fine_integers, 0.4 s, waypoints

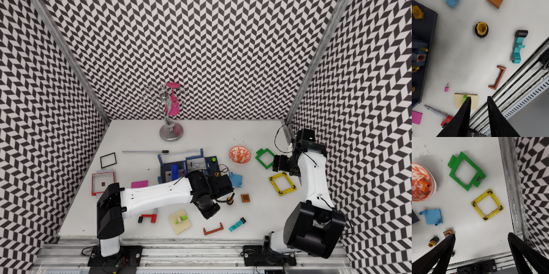R 288 -400 166, 25 -8 -97, -26 -96 1, 90. L 150 -62 112, 8 -9 -99, -81 -58 -1, 27. Camera -107 -60 880, 63 0 -77, 0 -100 -1
28817,-40044,16561,30456,-4061,4017,9020,14953,-6250,11200,27474,-14145,1760,2681

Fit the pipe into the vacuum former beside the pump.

28817,-40047,16562,30456,-4050,4016,9020,9522,-6619,9544,25819,-17941,272,2558
